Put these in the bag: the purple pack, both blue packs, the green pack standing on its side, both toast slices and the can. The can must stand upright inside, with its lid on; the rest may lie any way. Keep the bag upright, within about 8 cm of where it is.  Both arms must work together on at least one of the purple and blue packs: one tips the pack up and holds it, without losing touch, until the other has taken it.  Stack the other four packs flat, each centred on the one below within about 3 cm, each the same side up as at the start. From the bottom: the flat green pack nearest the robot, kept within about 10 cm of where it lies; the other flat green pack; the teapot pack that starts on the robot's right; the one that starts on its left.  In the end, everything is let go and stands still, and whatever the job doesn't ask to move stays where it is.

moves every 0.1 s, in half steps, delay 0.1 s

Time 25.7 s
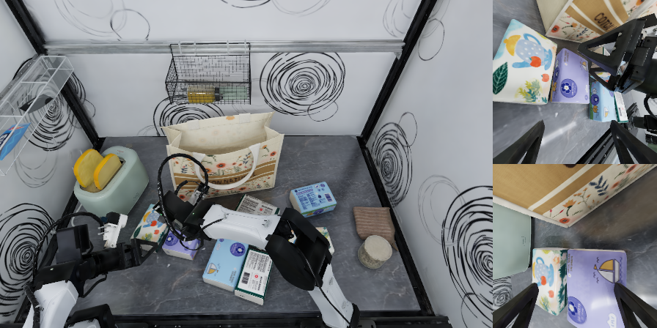C550 R453695361468579552585548479093 L433688334564556553572433484086

hold
hold
hold
hold
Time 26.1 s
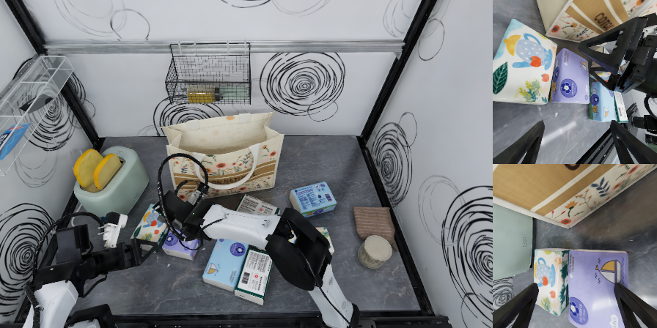C550 R453695361468578553585549479093 L433688334564556553572432484086

hold
R501512496496496499500
R502524492492494500500
R507542489492494500500
R512562484492494500500
R516564483494494499500
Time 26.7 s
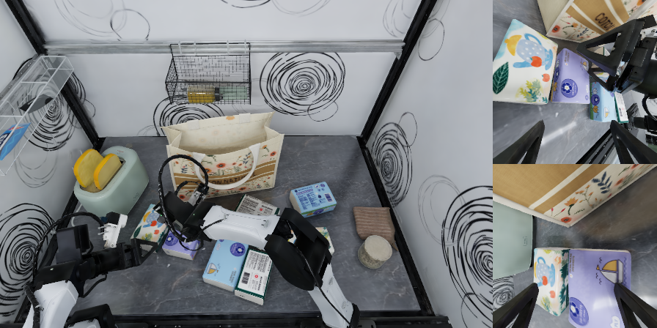C550 R453697361467578552584550479093 L433688334564556553572433484086

R516556485494496499500
R497544487493496496500
R480540489489496493500
R465540490490496491500
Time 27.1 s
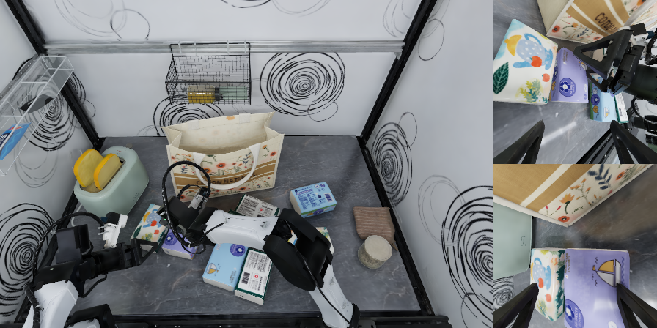C550 R452699361464576554582553480093 L433688334564556553572433484086

R458544488488494491500
R483560477486494489500
R505570470484496488500
R533568465484496488500
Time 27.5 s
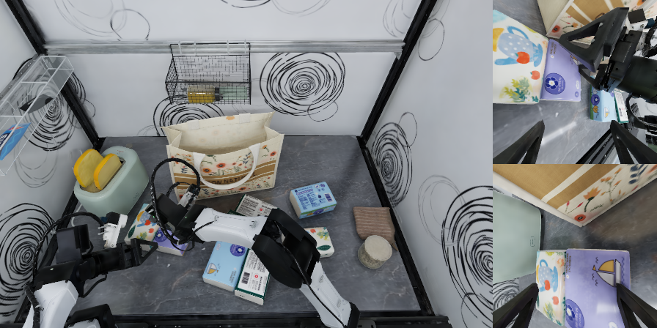C550 R444698363463574556582555482093 L433688334564556553572433484086

R548566462484496488500
R563562459482496488500
R574562458481496483500
R580564455480496481500
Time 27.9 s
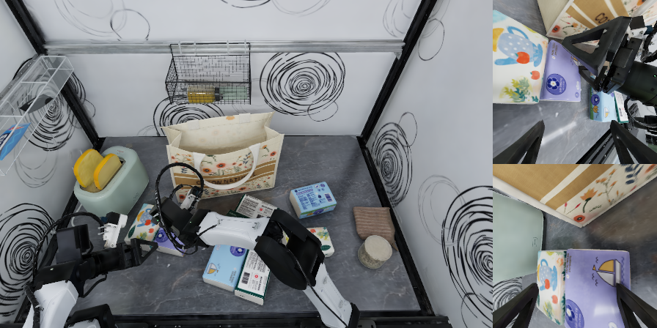C550 R447698362460571558579559483093 L433688334564556553572433484086

R582568458478496478500
R571568459478494478500
R568570463477494476500
R564572464476494478500
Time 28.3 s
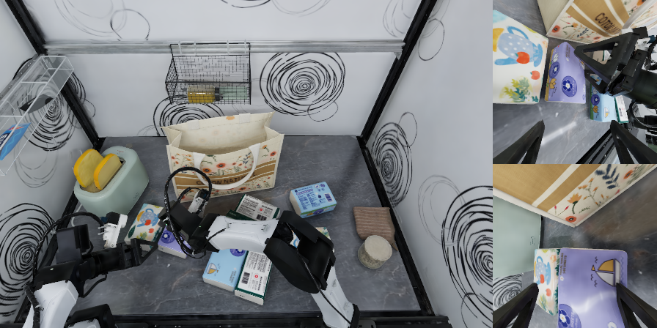C550 R451698360459570558579559483093 L433688334564556553572433484086

R564572464478494478500
R560570465478494478500
R555566466478494480500
R544550471483494486500
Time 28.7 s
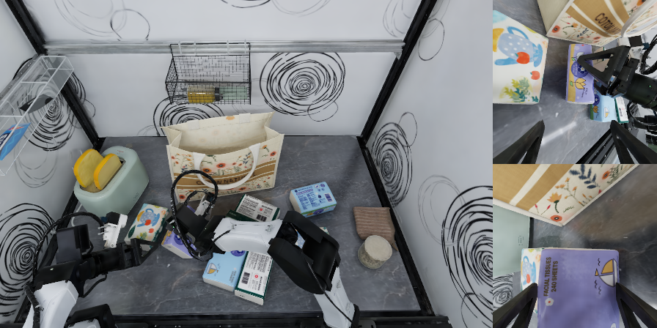C550 R457702359463574556581555481093 L433688334564556553572433484086

R539540474484494488500
R541536475485494486500
R540532477485494486500
R540532477485494484500
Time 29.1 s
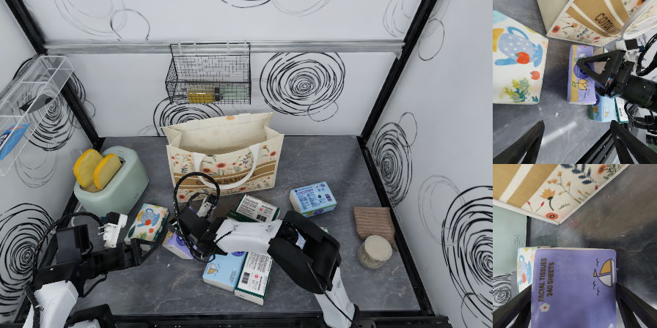C550 R457703358461574556581556481093 L433688334564556553572433484086

R540532477485494484500
R539532476485494484500
R539532476485494484500
R539532476485494484500
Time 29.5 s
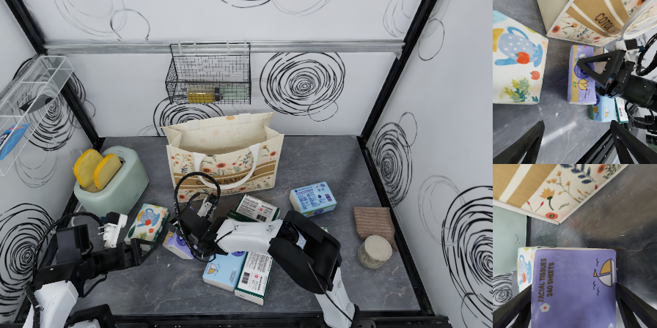C550 R458703358461574555580556481093 L433688334564556553572433484086

R536532478487494485500
R531532481490496483500
R526530484492498484500
R524530487493498486500
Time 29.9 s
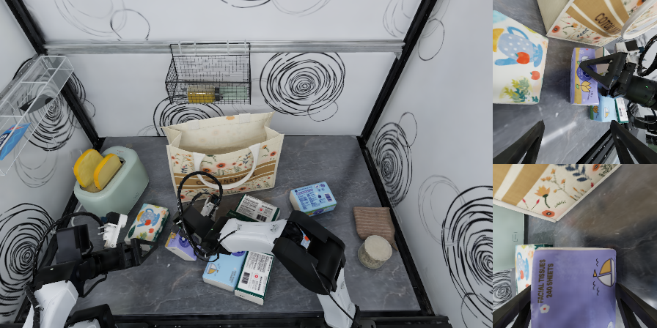C550 R459703357460575552581556481093 L433688334564556553572433484086

R524528487493500486500
R522528487493500486500
R521528489493500486500 L528512503501498504494
R521528489493500486500 L554524507503496507494
R521528489493500486500 L550526508501492506500
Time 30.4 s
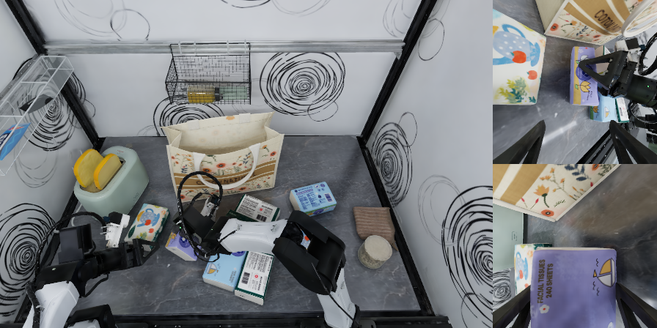C550 R459704357460576552581555482093 L437689333565557551573434482082

R521528489493500486500 L535522527501482504500
R521528489493500486500 L523520540501474504500
R521528489493500486500 L525522535501480504500
R521528489493500486500 L516520537501480502500
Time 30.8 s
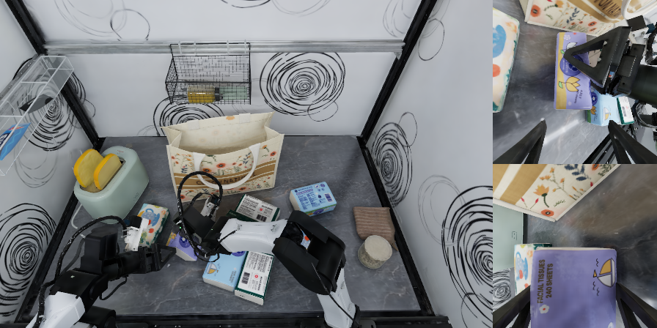C550 R459704357460576552581555482093 L447694333564559549575437480081

R521528489493500486500 L506514543504480501500
R521528489493500486500 L505514540504484501500
R521528489493500486500 L505512530504490501500
R521528489493500486500 L504508526506492499500
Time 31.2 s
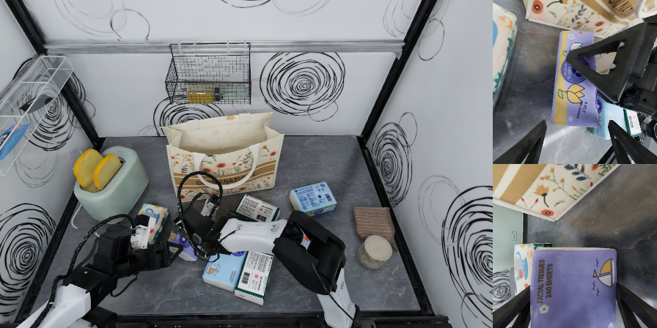C550 R459704357460576552581555482093 L449697337560561552576437485081

R521528489493500486500 L505506522506494499500
R521528489493500486500 L508508520504494499500
R521528489493500486500 L508508520
R521528489493500486500 L506508518
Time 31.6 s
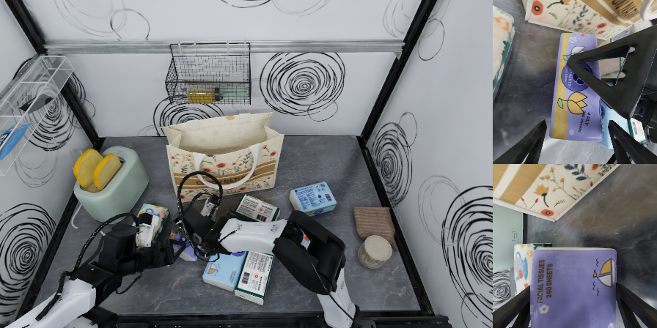C550 R459704357460576552581555482093 L450698339559560554577438485081

R521528489493500486500 L503506515
R521528489493500486500 L500504510
R521528489493500486500 L498500508502496499494
R521528489493500486500 L497502505502498500494
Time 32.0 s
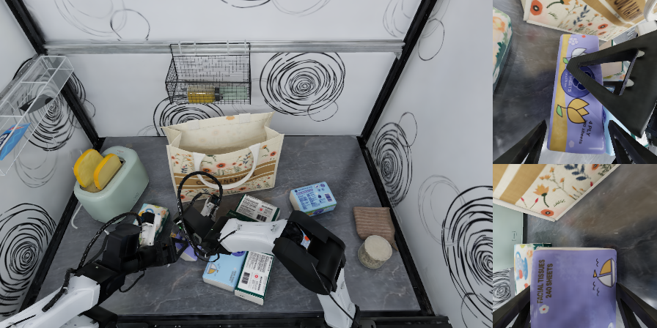C550 R459704357460576552581555482093 L451699340559560554577437486079

R521528489493500486500 L497504503500498500488
R521528489493500486500 L495506503500498502488
R521528489493500486500 L496506501500498502488
R521528489493500486500 L496504501500498502488
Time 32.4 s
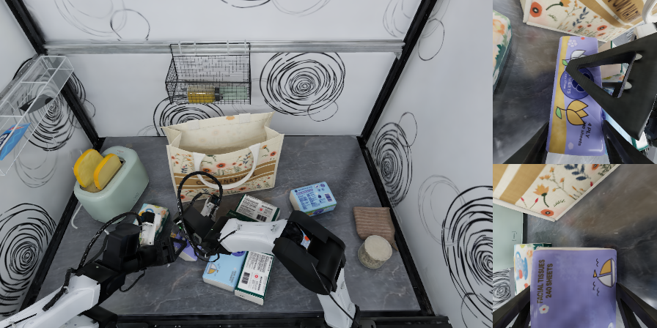C550 R459704357460576552581555482093 L451699341559560555577437485064

R521528489493500486500 L498502501500498500488
R521526489493500488500 L500500500500500500488
R521528489493500488500 L500500500500500500488
R521528489493500488500 L500500500500500500488
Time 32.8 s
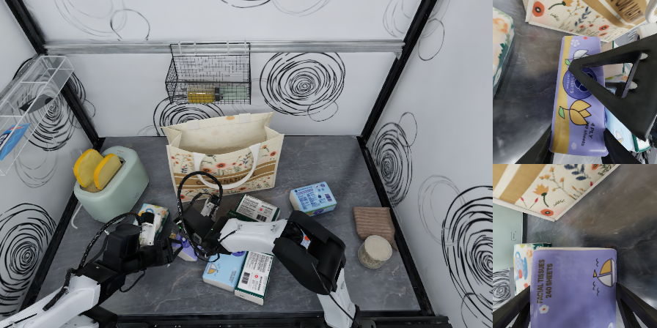C550 R460704357460576552581555482093 L451700341558560555577438486049

R521528489493500486500 L500500500500500500488
R521528489495500486500 L500500500500500500494
R521526491495500486500 L500500500500500500494
R521526491495500488500 L500500500500500500494
